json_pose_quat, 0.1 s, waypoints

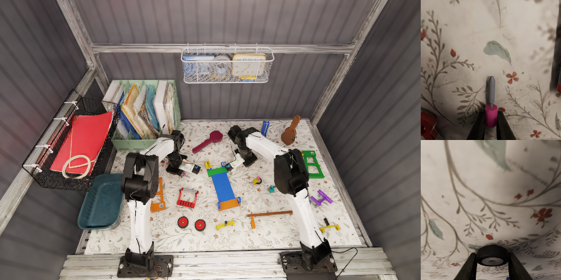R 447 -135 17, 13 -23 -97, 87 49 0, 33. L 390 201 15, -5 -13 -99, -93 37 0, 11. Camera -107 67 894, 63 -1 -78, -2 -100 0
{"right": {"position": [0.447, -0.135, 0.017], "rotation": [0.114, 0.499, 0.856, -0.067], "gripper": 0.033}, "left": {"position": [0.390, 0.201, 0.015], "rotation": [0.058, 0.560, -0.826, 0.037], "gripper": 0.011}}

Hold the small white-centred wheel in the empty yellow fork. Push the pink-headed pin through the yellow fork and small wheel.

{"right": {"position": [0.440, -0.116, 0.047], "rotation": [0.065, 0.509, 0.858, -0.036], "gripper": 0.000}, "left": {"rotation": [0.055, 0.560, -0.826, 0.040], "gripper": 0.000}}
